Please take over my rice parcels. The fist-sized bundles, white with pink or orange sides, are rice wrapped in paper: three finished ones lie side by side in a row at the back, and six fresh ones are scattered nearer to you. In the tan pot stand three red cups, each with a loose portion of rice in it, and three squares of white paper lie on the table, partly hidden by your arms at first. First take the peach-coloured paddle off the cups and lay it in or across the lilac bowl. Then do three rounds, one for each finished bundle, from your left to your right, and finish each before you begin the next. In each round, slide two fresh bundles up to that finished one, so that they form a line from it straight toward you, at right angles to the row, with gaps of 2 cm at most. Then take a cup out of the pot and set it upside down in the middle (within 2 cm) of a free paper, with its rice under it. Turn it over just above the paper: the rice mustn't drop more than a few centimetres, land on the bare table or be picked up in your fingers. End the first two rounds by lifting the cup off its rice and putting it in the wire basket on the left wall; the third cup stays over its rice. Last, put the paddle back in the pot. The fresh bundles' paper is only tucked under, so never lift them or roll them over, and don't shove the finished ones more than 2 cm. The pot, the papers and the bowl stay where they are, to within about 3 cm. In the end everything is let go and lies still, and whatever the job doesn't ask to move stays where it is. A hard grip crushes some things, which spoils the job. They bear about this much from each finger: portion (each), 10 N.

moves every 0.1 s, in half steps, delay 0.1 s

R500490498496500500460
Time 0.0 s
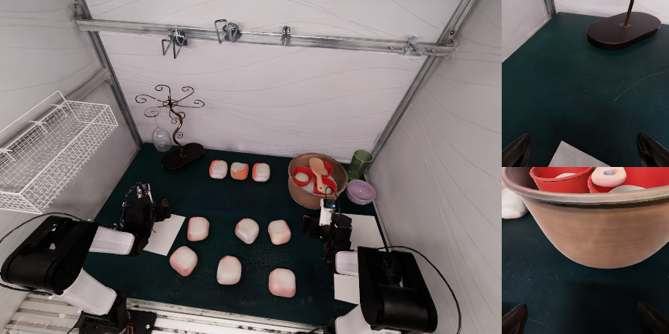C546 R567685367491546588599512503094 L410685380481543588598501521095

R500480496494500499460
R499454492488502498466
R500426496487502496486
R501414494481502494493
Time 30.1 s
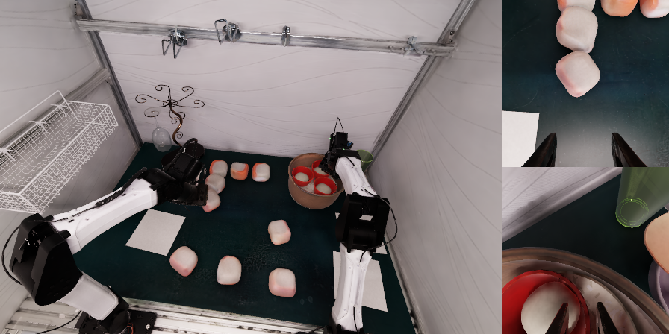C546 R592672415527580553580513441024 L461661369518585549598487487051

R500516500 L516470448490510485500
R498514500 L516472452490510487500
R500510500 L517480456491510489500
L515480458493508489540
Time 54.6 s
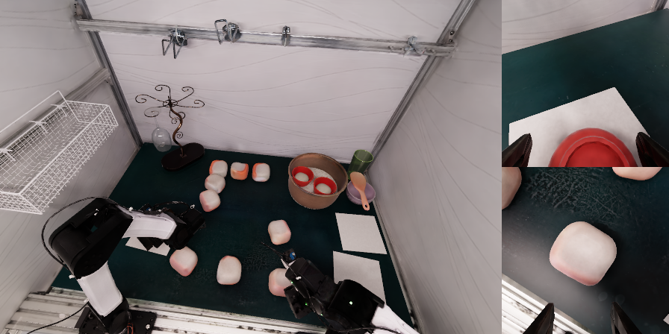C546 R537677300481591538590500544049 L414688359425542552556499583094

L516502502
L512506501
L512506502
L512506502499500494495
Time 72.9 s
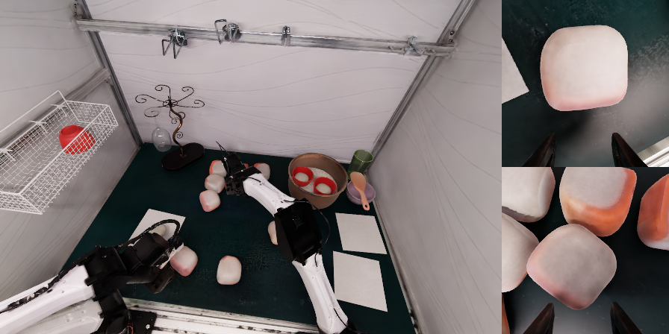C546 R494683401493583556599499513049 L440690316522593530580501440051

R501400462494500501500 L523522523509500491500
R499420462492498501500 L521514520507500493500
R518422464492498501500 L528506529507500493500
R534422466492496501500 L537496540507500493500
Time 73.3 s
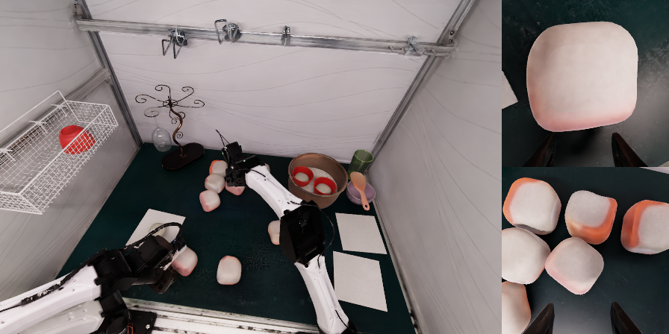C546 R494670401493582557599500512049 L442694318523592531580500440051

R534430468492496501500 L537494540507500493500
R554440477492494503500 L547486551509498491500
R569456485495492505500 L558476563513498488500
R579470490493488505500 L568470574514498486500
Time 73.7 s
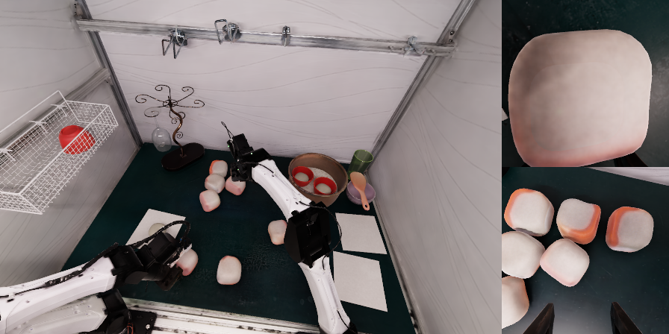C546 R503662400494582556599500511049 L445697321519594527580501440051

R553484487493488505500 L558470563514498486500
R544488495497486506475 L558472563514498486500
R541496493497484508475 L560474565512496486500
R554496493495482509486 L567476572513496488500
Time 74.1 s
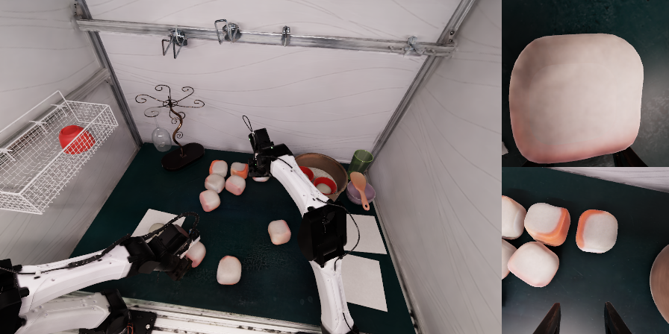C546 R516662402494584554599500511025 L451697327520594529580501441051

R544486497499484510500 L560476563513496488500
R551480502501486510500 L560474563514492486500
R548482498501484510500 L560474565513490488500
R552486500499482510500 L565476573513486488500
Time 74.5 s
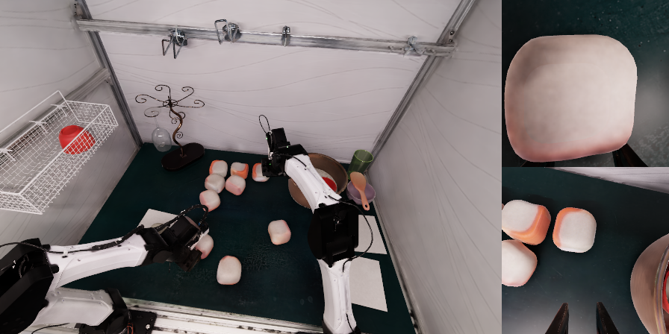C546 R528662404492584554599502512024 L458696334521593530581500442051

R540488497499484508500 L556476564513488490500
R544488497499484508500 L554478564513484490500
R542488497499484510500 L554478564513482492500
R550490498499482510500 L561480571513478492500
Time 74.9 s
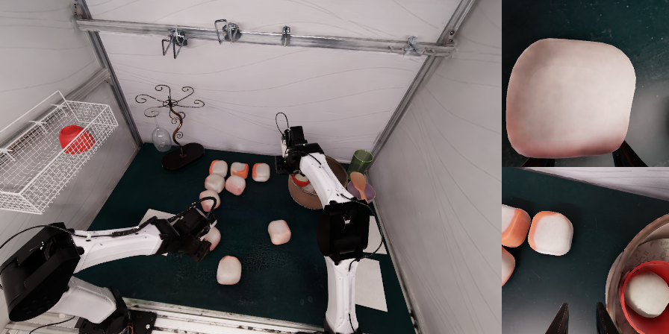C546 R540662407490584554599503514024 L465696342521593532585500447051

R540490497499484510500 L552480560513482492500
R542490499499484510500 L550480560513480492500
R540492501499482510500 L546482565511478493500
R545494507497482510500 L553482572511476495500
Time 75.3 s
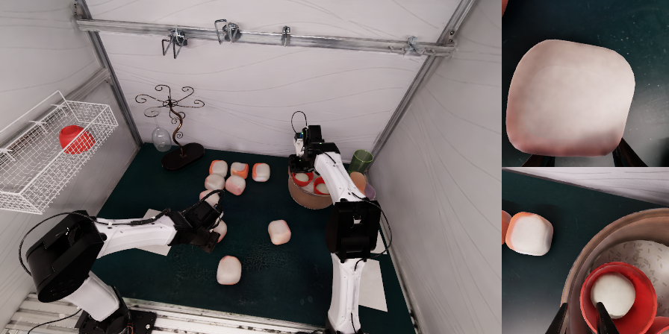C546 R552660409488582555599505515024 L471695350519592535589500454051

R536504502495484511500 L544484559511480495500
R540524499491484511500 L538484564510480497500
R538538495485482512500 L537486570510480497500
R538536499485482512500 L540486578510480497500
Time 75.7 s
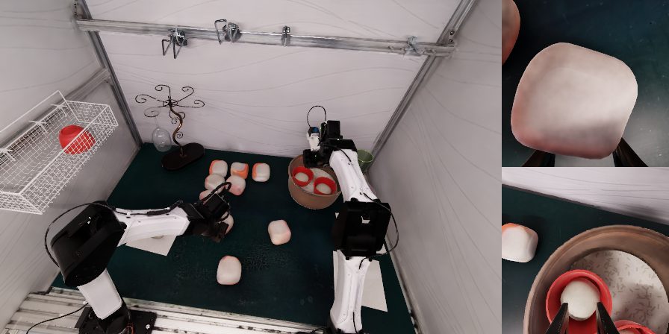C546 R564657412486580558598506517024 L478695358517591539592499461051

R528530497487484512500 L536488578508480497500
R508530487487484510500 L523490576508482499500
R490526485487482512500 L519492570506484499500
R480524486489484511500 L511494555506486501500
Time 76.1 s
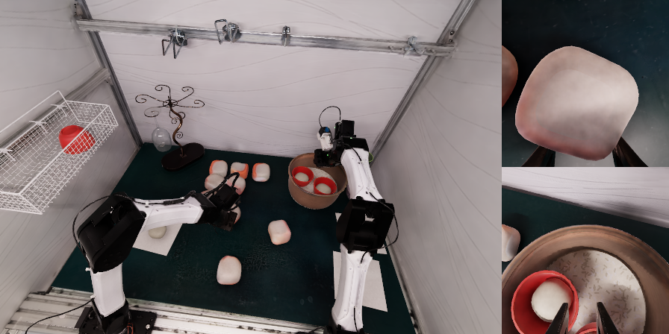C546 R573658414485581557598506518024 L484694369516590541594498466051

R476526487489486511500 L508494545504488501500
R478530483487488510500 L505494540504490501500
R476530485489490509500 L505494538504490501500
R474528487489490511500 L504496536506490501500
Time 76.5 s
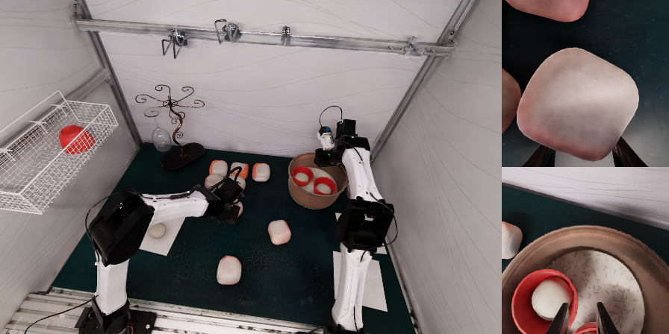C546 R573658414483581556598506520024 L485694374515590542595498469051

R476528487489490511500 L504496532506492501500
R478528489489492509500 L503496528506492501500
R485522492491494507500 L504496530504492501500
R489510495496496502500 L504496532504492501500
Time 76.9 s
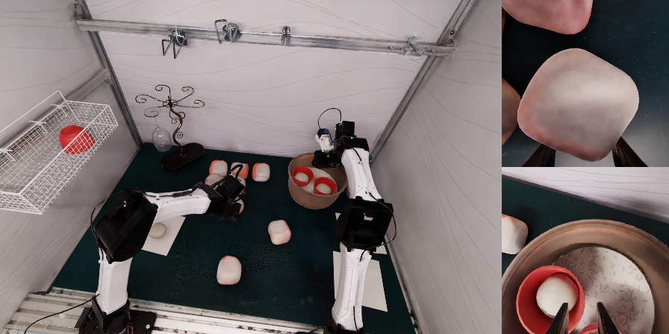C546 R571662412478583552597512523024 L486694376515589542595499470051

R494496499 L504496530504492501500
R496486500 L501498522504494501500
R498488500 L498498518504494501500
R498488502 L498498516504494501500
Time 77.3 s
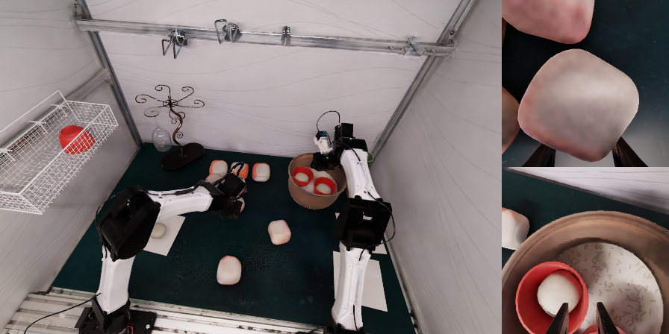C546 R570663412477583551596513524024 L487694378514589542596499470051

R500488502 L498498516504494501500
R500488502 L498498516504494501500
R502488502 L498498514504494501500
R502488502 L497498508504496501500
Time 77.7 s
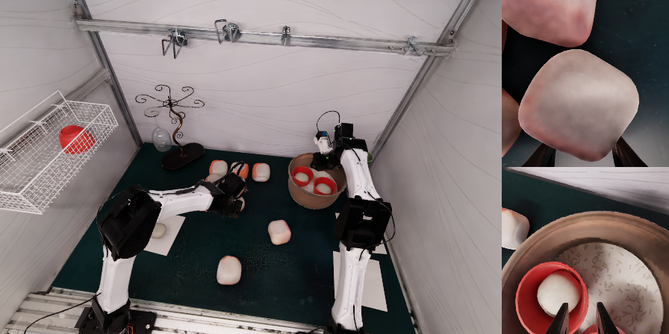C546 R570663412477583551596512524024 L487694379514589543596499471051

R502490500 L497498506
R500490500 L497500504
R500490498
R502490500
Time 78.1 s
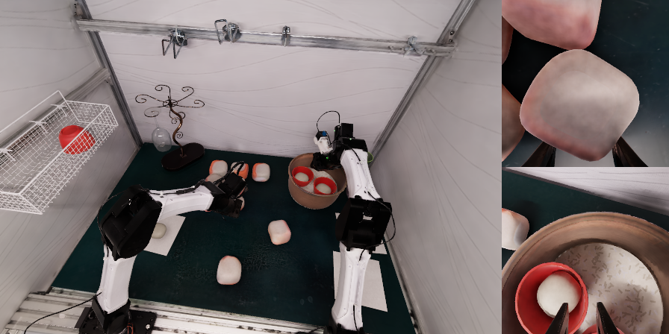C546 R570662412477583551596512524024 L486694380512589544596500473051

R502492500
hold
hold
hold
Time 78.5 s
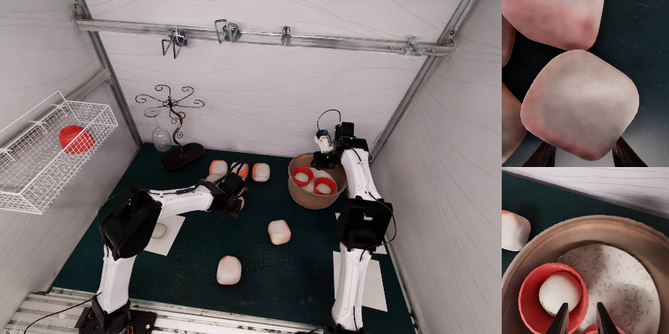C546 R571661412477582552596511524024 L486693380512588545596500473051

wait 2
R500512500498502500500 L499492488
R498522500496502500500 L496482480
R496536500494502501500 L492456467
R494544503494502501500 L488428455
R495544505494502501500 L488412453
R493540507 L500398450501500494500
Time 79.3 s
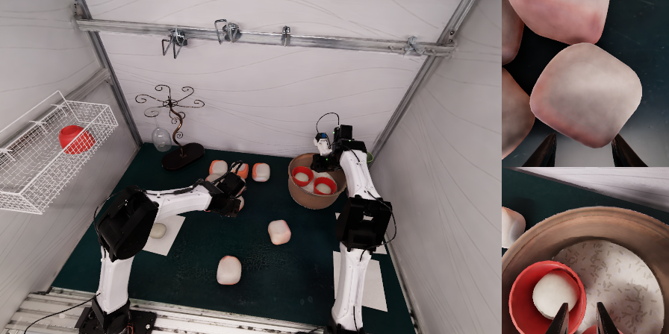C546 R571666412478584550597512523024 L484689378511589545597501475051

R493538511 L507398445499500492500
R495544511 L513400440497500490500
R495546509 L523396439496496484500
R495544509 L530394434496494480500
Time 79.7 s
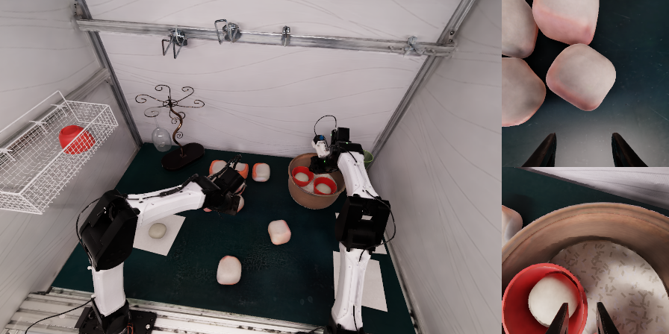C546 R570669413478584550597511524024 L486677372514588546597497476051

R495542509 L534400431495494478500
R497540506 L527422440494496481500
R497536504 L521432445494496483540
R498534502494502503500 L518438449494498485540
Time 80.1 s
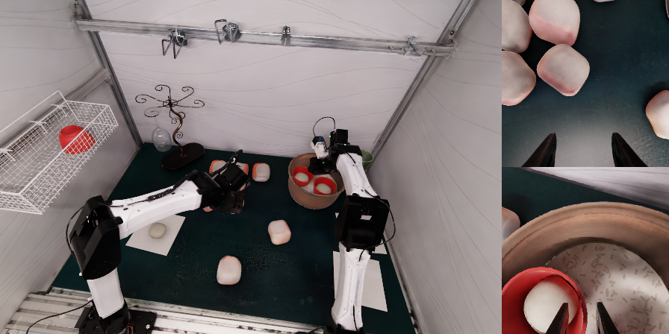C546 R570670414478583551597511524024 L490667367519587546597489480069

R498532502494502503500 L520438451494498485525
R498532500494502503500 L520438453496500484505
R498532500492502503500 L517442458496500484500
R498530498492502501500 L513448460496502486500
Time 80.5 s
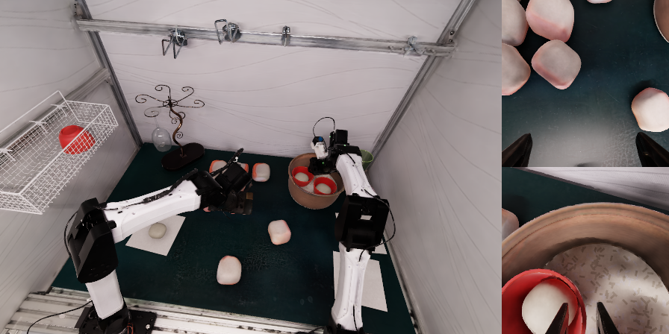C546 R570671414478583551597511523024 L493662363521586546597485483094

R498524500 L510454465497504488500
R498512500 L512454466497504488500
L512454466499504488500
R500492500 L514450464499504488500
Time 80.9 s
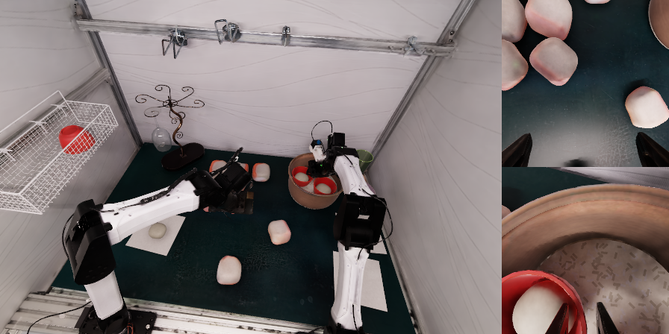C546 R569675414478585549597512522024 L493660362522586546597483485094

R502492500 L514450464499506488500
R500494500 L510454469499506490500
R500496498 L508458471499506490500
L507462473499506492500
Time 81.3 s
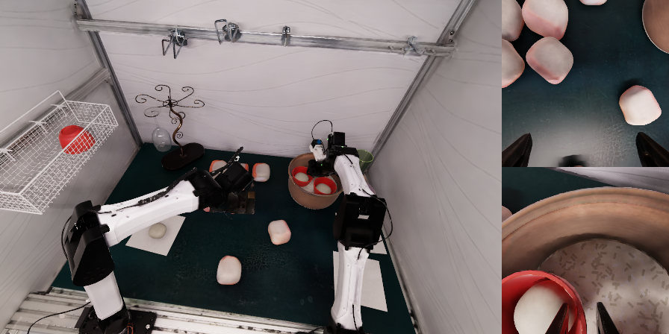C546 R569674414478584549597512522024 L494659361524586546597481486094

L507464473499506492500
R500500500500500500476 L507464473499506492500
R500500500500500500476 L507464473499506492500
R500500500500500500491 L505466477499506492500
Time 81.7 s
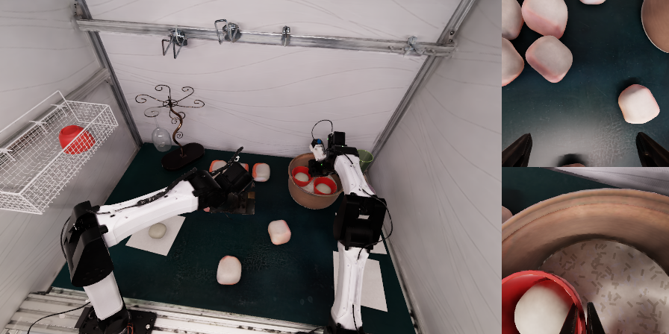C546 R570674414479585549597512522007 L495657359525585545597480485094

R500500500502498502494 L502478488500504496500
R498500502502498502494 L499496494
R498500502502498502494 L500508498
L500512498
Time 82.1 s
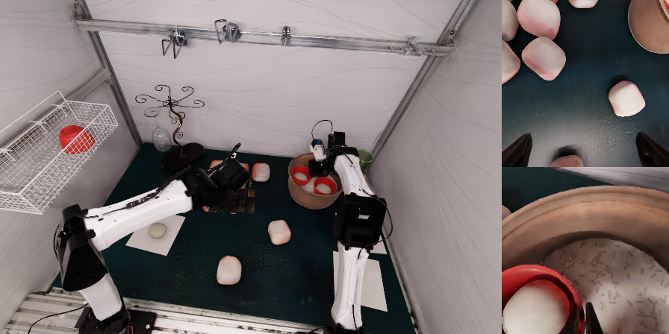C546 R570674414479585549597512522007 L495653357528584545596477483094

L500510500
L502508502
L500510502
L500508502
L500508502
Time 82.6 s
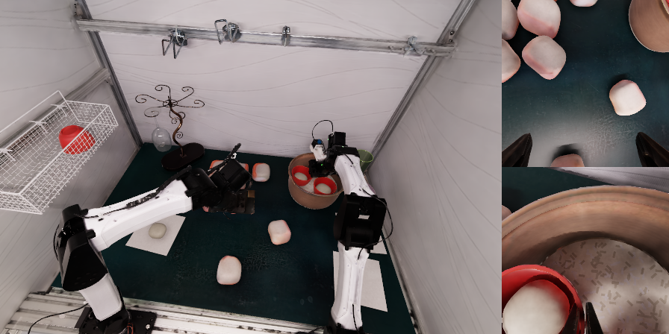C546 R570674414478585549597513522007 L495653357528585545596477483094

L500508502
L500508502
L500508502
L500508502
L500506502
L500504500
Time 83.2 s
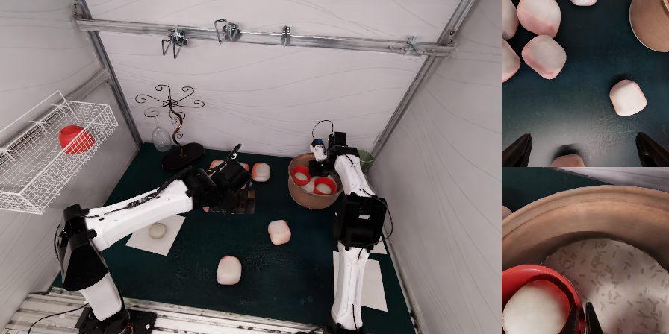C546 R570674414478585549597513522007 L495654357528585545596477483094

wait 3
R498486500
R498474500
R498444500506500499494 L500500502496500497500
R498414498508500501494 L503498506491498493500
R498418498510500501494 L503498506491498493500
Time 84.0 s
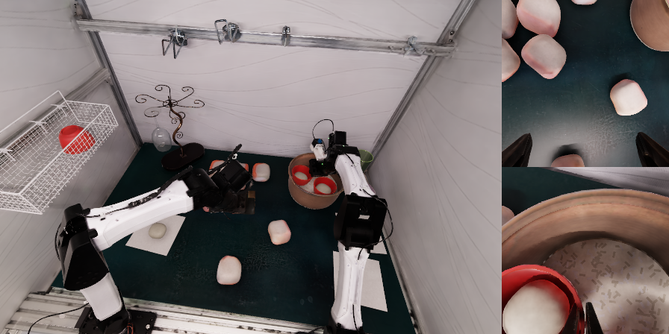C546 R570671414478584550597512522007 L495654357528585544596477483094

R497410492510500503494 L505492509486496486500
R496408480510500503494 L504484516479494478500
R498388480514500502494 L506478517477494477500
R493366475523500503494 L508478517470494471500
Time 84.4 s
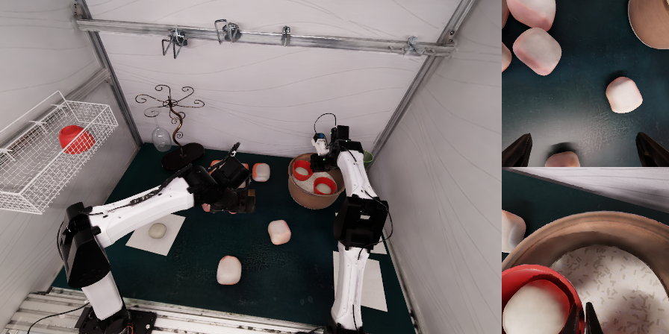C546 R569665413477583551597513523006 L496654359533586538594469487094

R490344469531500504494 L512482513466494470500
R490358471529500505494 L509486507471496473500
R486382469531500506494 L511482507466494470500
R484416472531500508494 L513478508464494466500
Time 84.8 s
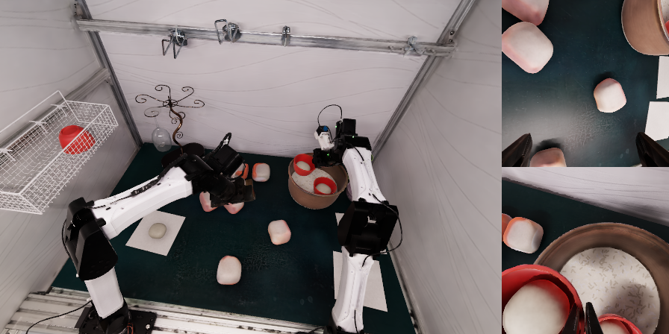C546 R567650409475577559596511525006 L497653362542586528590457495094

R479450462530502510494 L516474514459494463500
R476448467537502509494 L514474514457494461500
R470438469548502510494 L517476510453494459500
R464424472556502511494 L523476505453494459500
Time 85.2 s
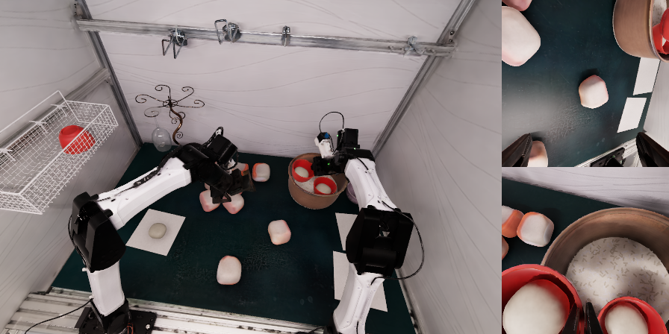C546 R564655399472574562596515525006 L498651366555582515582443508094

R460418471562502512494 L529476505450496458500
R454420467564500514494 L531476502450496458500
R451426462566500516494 L534478502451496460500
R451430460566500516494 L537478504451496460500
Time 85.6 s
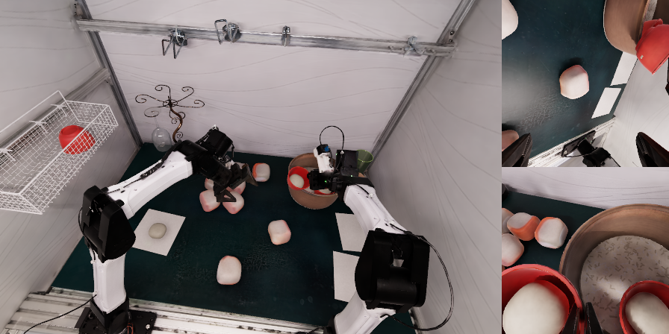C546 R557655388468558575595516528006 L502651367568573499571435526094

R468426482554502513494 L531474502466498468500
R468420482556502513494 L533472504466496466500
R467414476562504514494 L535470508463496464500
R473424475552504512494 L529472508472496469500
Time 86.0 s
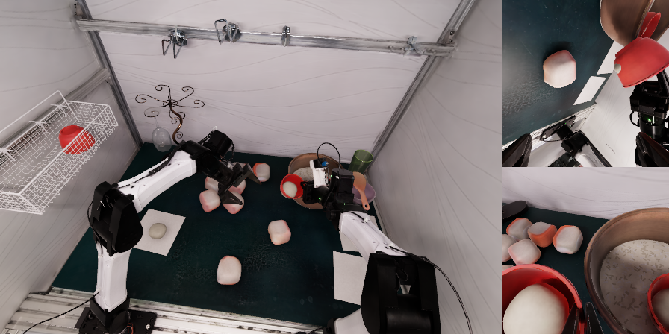C546 R551656381465543583594517531006 L506651367577563489561432540094

R471424473552504512494 L528480511468496470500
R479418480554506513494 L526478511468498472500
R483428474552508512494 L523480509468498472500
R483428476548508512494 L521488509469498474500
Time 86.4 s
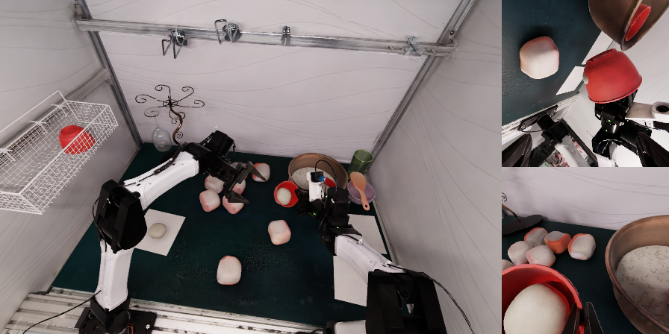C546 R545657373461529587592517535006 L511650369584552483553432551094

R488422485546508510494 L519486508473498475500
R493420489544510511494 L515484506477498479500
R497424490539510509494 L513486508479500480500
R501428492535510510494 L509488507482500482500
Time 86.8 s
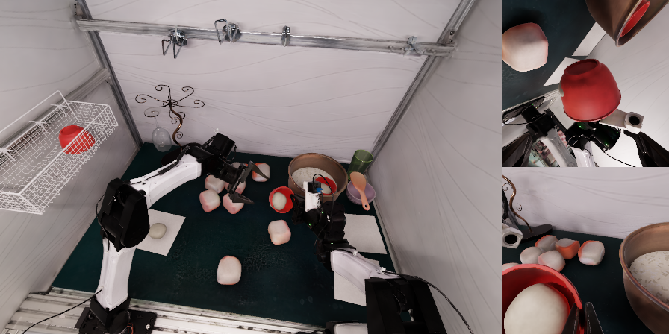C546 R541656369460518590591515538006 L514649369588544480546433558094

R503432496531510508494 L507492507484500486500
R503436496529508508494 L505492505484500486500
R501440494529508508494 L505490507484500486500
R501444490527508509494 L505492505484502486500
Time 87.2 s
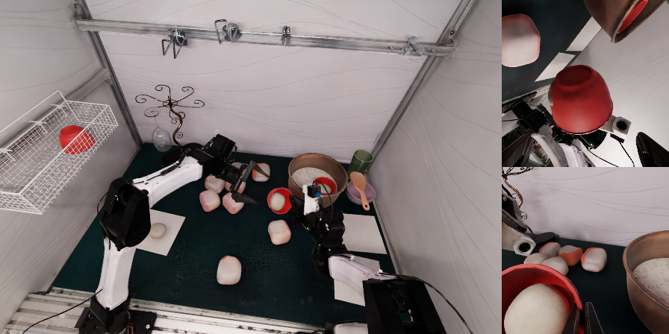C546 R540655367460512591591515538006 L515649370590539479543435563094

R503446496523508507494 L503492506487502490500
R508444501521508507494 L499494504491502491500
R511444507519510506494 L496494502493502493500
R511448505519508506494 L496494502495502493500
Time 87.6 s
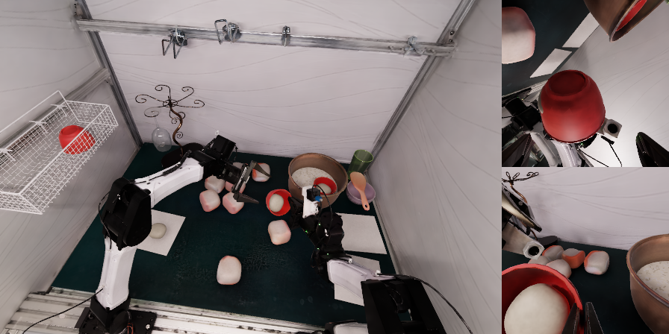C546 R539654366460509591591514539006 L516650370591536478541436565094

R511450505517508506494 L494492503495502495500
R511452505517508506494 L494494503495502495500
R509458505515506504494 L496496502
R506468503510504503494
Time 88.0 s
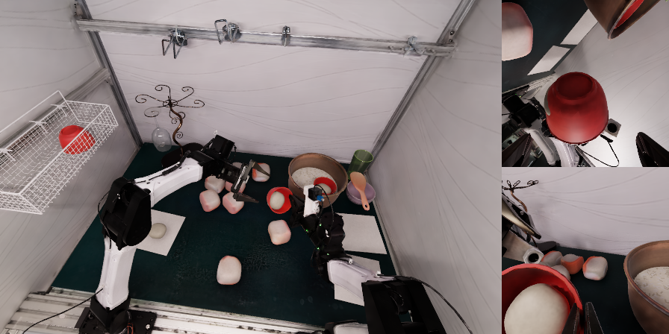C546 R540651367462503592592514537006 L515648371592533477540436566094

R504480503506502501494
R502490504
R500494504
R500496502
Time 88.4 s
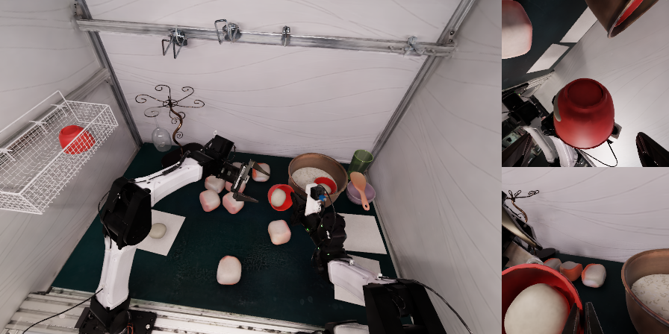C546 R540649367463501593592514537006 L516649371592532476540437566094

R500496502
hold
hold
hold
hold
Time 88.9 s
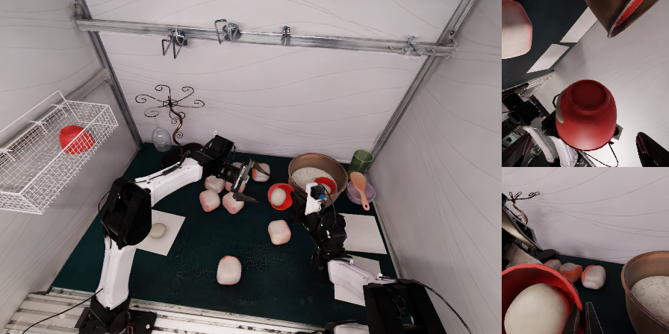C546 R540648367463500593592513537006 L516649371592532476540437566094

hold
hold
hold
R498504500
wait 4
L512504499
L524506497502500502500
L544512497
L558516495504498501500
L556512493
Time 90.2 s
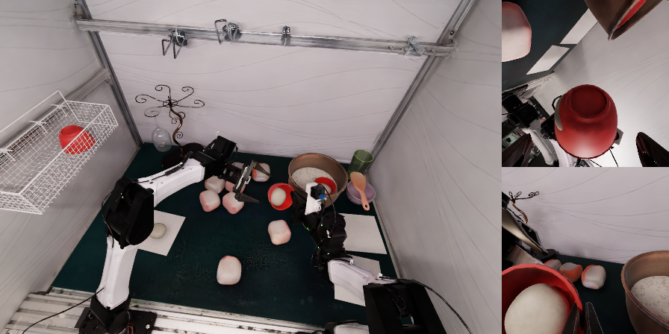C546 R540648367463500593592513537006 L520651370591533476540437566094

L548508496
L538502501506496499500
L533500504506494499500
L531500502504496500500
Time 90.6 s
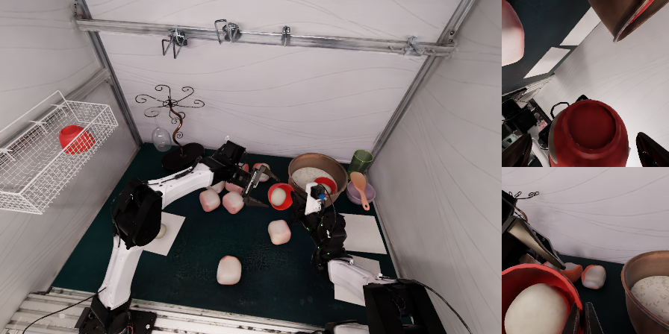C546 R540648367463500593592513537006 L526653369591534476541437566094

L524500501
L522500501
L520502500
L524500499
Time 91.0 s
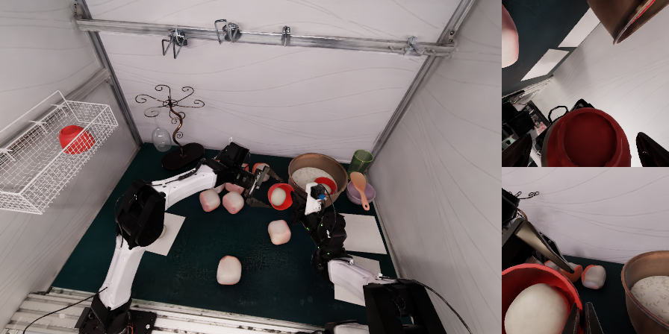C546 R540648367463500593592513537006 L528654369591534477540437567094

L526500497
L522498497
L516498500
L510494503
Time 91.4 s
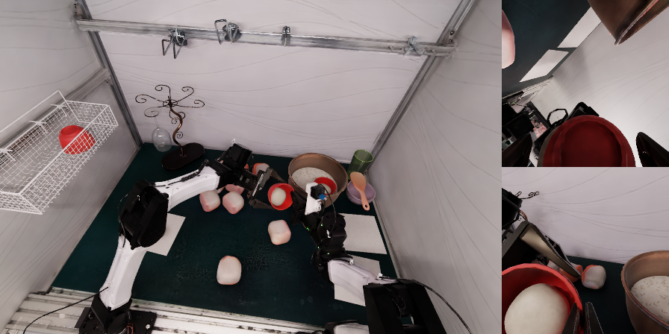C546 R540648367463500593592513537006 L530655368591534476541438567094

L508494503
L508494503
L508496501
L506496501
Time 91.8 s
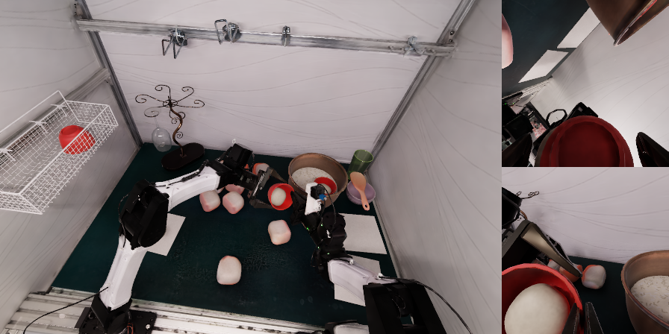C546 R540648367463501593592513537006 L531654368591534477540437566094

L504498500502500498495
L502498500502500500495
L500500500502500500490
L500502500500500500490
